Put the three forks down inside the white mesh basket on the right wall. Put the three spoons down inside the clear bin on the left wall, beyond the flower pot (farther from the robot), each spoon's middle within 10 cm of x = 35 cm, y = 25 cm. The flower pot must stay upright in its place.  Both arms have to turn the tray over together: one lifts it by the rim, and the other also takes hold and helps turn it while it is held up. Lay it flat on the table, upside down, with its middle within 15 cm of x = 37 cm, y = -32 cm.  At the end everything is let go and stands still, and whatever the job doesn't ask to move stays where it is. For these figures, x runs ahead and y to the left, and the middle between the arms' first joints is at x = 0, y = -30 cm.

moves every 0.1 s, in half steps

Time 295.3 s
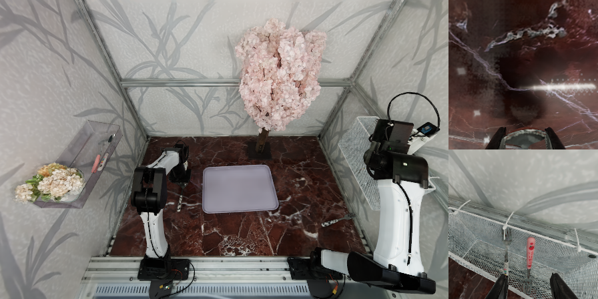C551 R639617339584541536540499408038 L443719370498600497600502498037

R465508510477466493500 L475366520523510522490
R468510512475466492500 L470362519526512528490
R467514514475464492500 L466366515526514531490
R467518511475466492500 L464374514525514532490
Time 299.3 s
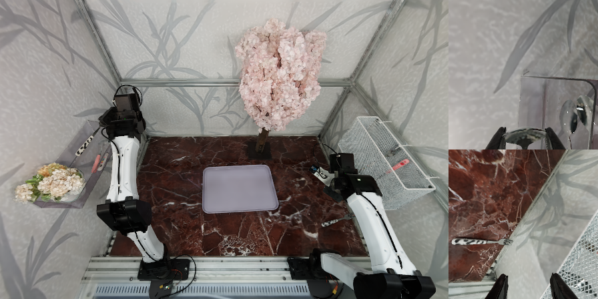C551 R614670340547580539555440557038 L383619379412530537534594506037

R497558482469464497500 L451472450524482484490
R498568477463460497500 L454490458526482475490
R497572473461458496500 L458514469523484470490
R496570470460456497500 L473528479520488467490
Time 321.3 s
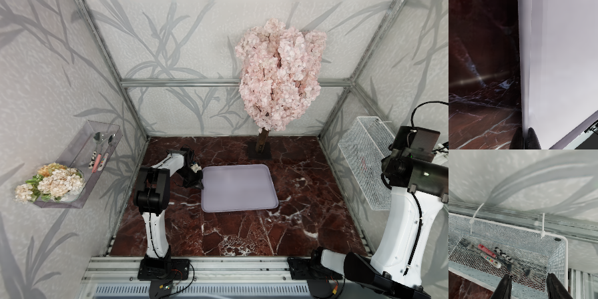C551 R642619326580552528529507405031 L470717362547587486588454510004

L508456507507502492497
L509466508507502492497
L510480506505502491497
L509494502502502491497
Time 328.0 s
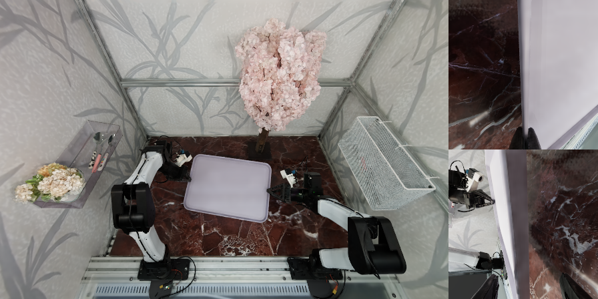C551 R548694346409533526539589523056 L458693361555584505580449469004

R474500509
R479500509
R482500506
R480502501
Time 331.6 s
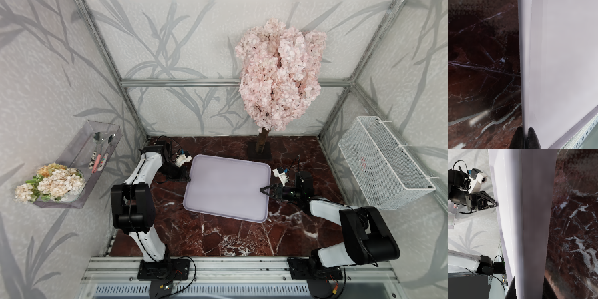C551 R540694349408530526536590525012 L457693360555584505580449469004

hold
hold
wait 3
R506492508517500496490 L506488505515500497497
R514480515532500493490 L512476510531500495497
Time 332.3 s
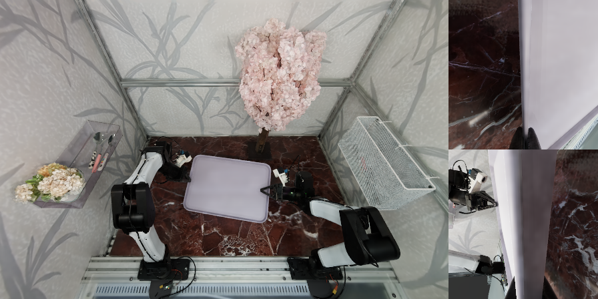C551 R541695348408530526537589526012 L458694360555583506580449469004

R519468521546500492490 L517464514546498492497
R521454528557500491490 L519446521557498491497
R522452532563500491490 L521442528562500492497
R524452534563502491490 L523444535565500492497
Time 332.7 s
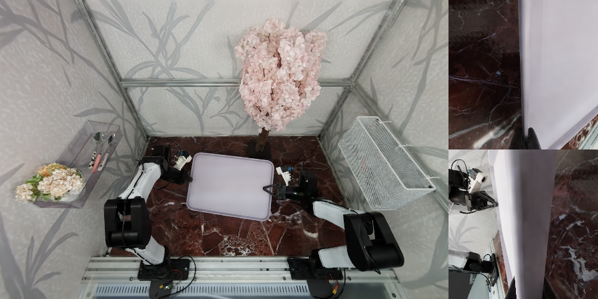C551 R543691350409527531539580545012 L460691360558578524579454460004

R524452536563502491490 L523444538566502491497
R524450536566502491490 L524442539566502491497
R526444538569502491490 L524436542569502491497
R526440538572504490490 L526430543573502492497
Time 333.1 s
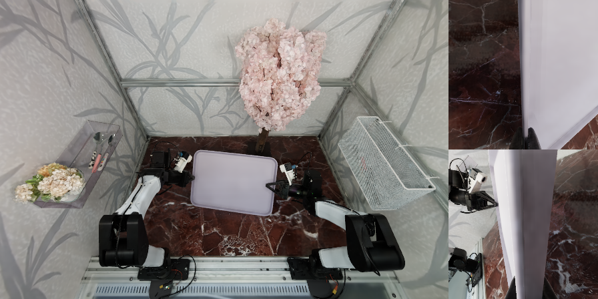C551 R546687353409523536541566563012 L463688362560568542578462451004

R526436538572502490490 L526426543573502492497
R526432538574504490490 L525422545576502491497
R524428539576504491490 L526418546577502493497
R524426539579502491490 L526414546580502493497
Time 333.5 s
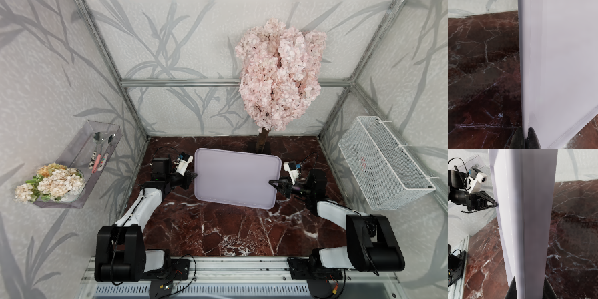C551 R549682355410517540543546578012 L466685365562552558577472443004

R526422538579502491490 L526412543580502493497
R526422538579502491490 L527410539580502493497
R525418535579500491490 L528406538580500493497
R525414535580500493490 L528402535583500492497
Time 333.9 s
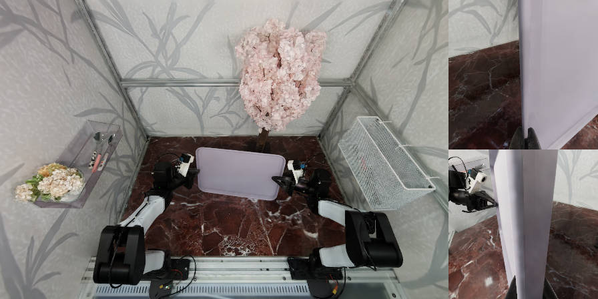C551 R552678358410510543544523587012 L469681368564534569576484437004

R525412535583500492490 L528400535585500494497
R525410535583500492490 L527400533586500492497
R526406531584500491490 L528398529586500492497
R526402528584498491490 L527396523587498491497
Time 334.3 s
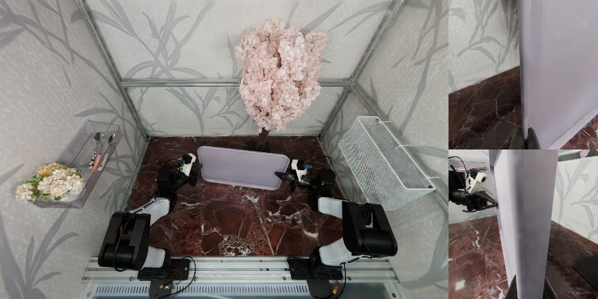C551 R556673362411501545545498589012 L472676373565512575576499435004

R520412520570498492490 L521404513572498493497
R512426510555498494490 L511418502556498496497
R507438504539498497490 L507430492541498498531
R506448502533498499490 L507440492535498499531
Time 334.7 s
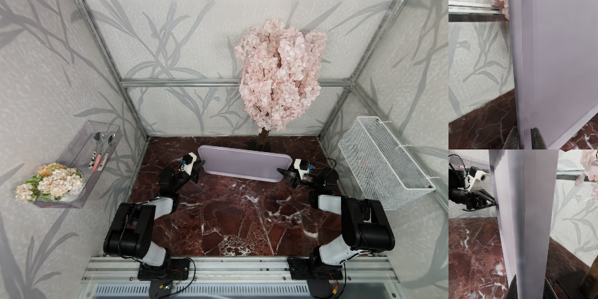C551 R557669364411496545545484588012 L475670374567497574574508433023

R505452504528498498490 L503454497528496501521
R506446500527496499490 L485474508519486503500
R504444498527496499490 L484486510513486503500
R503452497524498500490 L485494511507486504500
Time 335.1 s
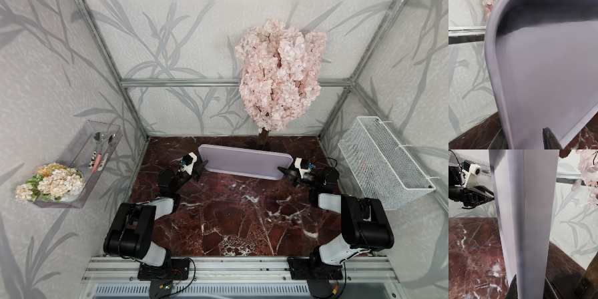C551 R558667365411494545545480587012 L476664373568489572573514433033

R501464493518498500490 L460508495500488506500
R499474492516498500490 L436516479495490506500
R498480493511498499490 L422520468492492506500
R498486493510498498490 L414522474485496508500
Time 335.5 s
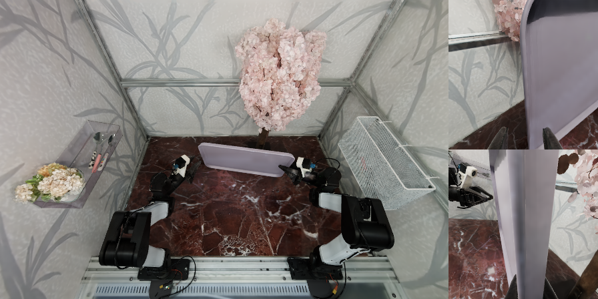C551 R558664365411492544545475586012 L467662370563487576577518439033

R498492496507498498490 L418530479479500509500
R498494496 L418536485474502509500
R494502495512502495490 L418542488471504509500
R490512494518506492490 L420540492468504510500
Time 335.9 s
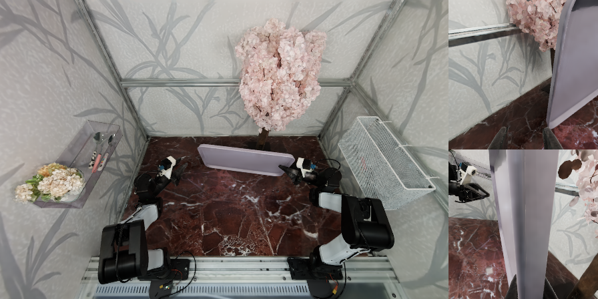C551 R558663365410491543544471585012 L452664368561495579578519441033

R485520493526508488490 L417530495471504509500
R488520495519510490490 L444522494476506506500
R482528493525512487490 L474524493480508501500
R477534493533516483490 L497526495483508498500
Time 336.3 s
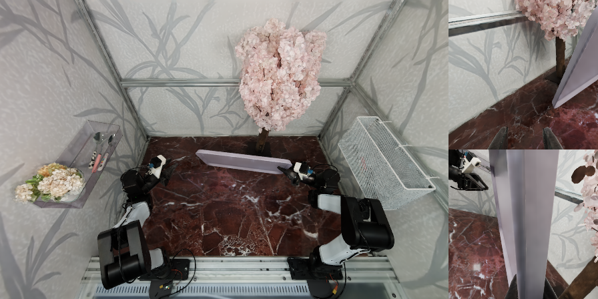C551 R556665363411491544544458579012 L443665367561503579577519439033

R474544491538518480490 L498520496487506497500
R471546491544518477490 L497514500490502497500
R472544492546518474490 L496510502490502497500
R473546495548518472490 L496510502490500497500
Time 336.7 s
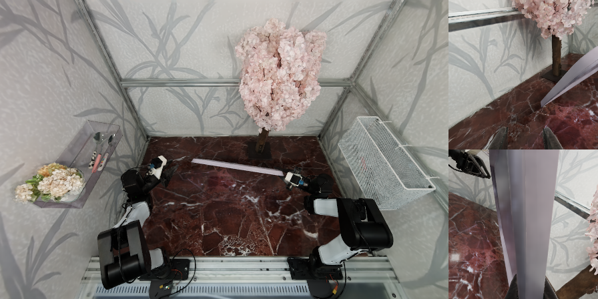C551 R551669361412491547542438566012 L444666367563504578576517437033

R470550495547518469490 L496508502493500496500
R470554495546518468490 L494506500
R468552494544516467490 L494504500
R468548494546514465490 L496504502
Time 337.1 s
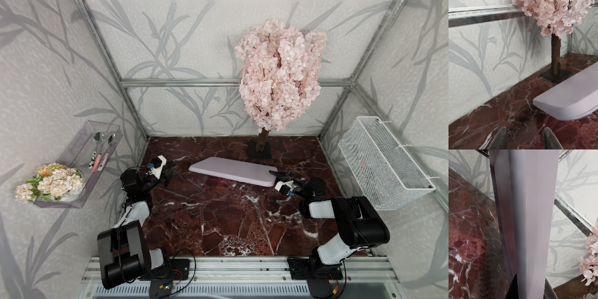C551 R546675359413492550535420548012 L444666367563506577576515437033

R467544493547514464490
R465544491545512463490
R465546491542510460490
R462546491541510459490
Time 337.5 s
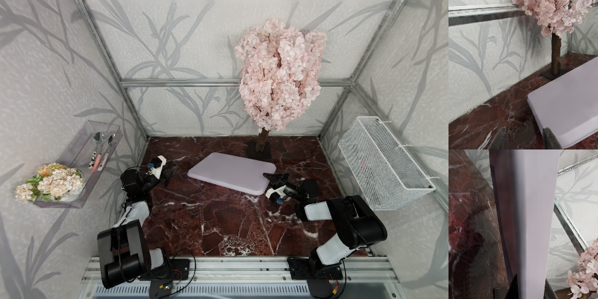C551 R540678358414495551522406528012 L444667367563506577576514437033

R465546491538508459490
R465546488537508460490
R472544489533506465490
R477544490529504469490
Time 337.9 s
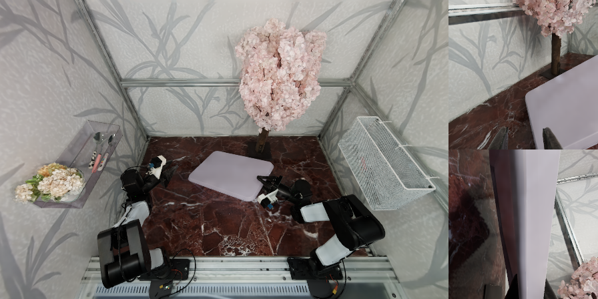C551 R535683358415501553506401512012 L444667367563506577576514437033

R485546493522502477490
R489550491514500483490
R496544486507498485540
R500532482505498485540
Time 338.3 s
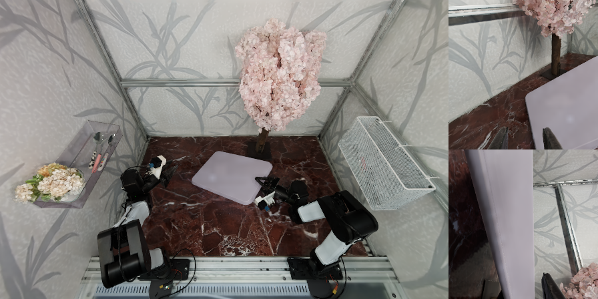C551 R534687358416504555499400505036 L444667367563506577576514437033

R505540478496498483528
R508552475489498480500
R509574474477498475500
R511596472468498470500
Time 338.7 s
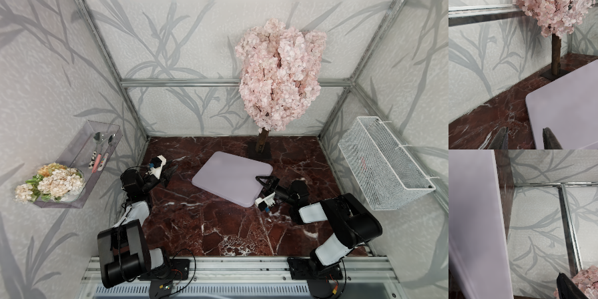C551 R534689358417509555493400505050 L444667367563505577576514437033

R512616471459498468500
R513624469455498467500
R513622469455498467500
R515616471458500469500
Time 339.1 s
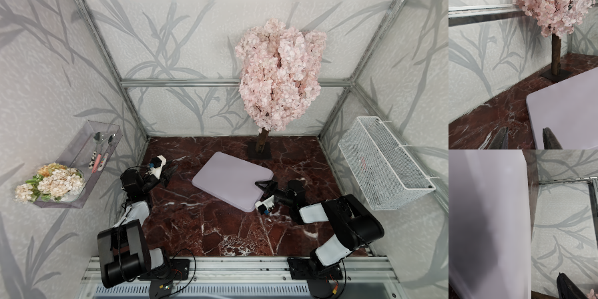C551 R536701356421528554481404522050 L444667367563505577576514437033

R512608474461500472500
R511608472463500473500
R521592463469498478500
R536570455475496483500
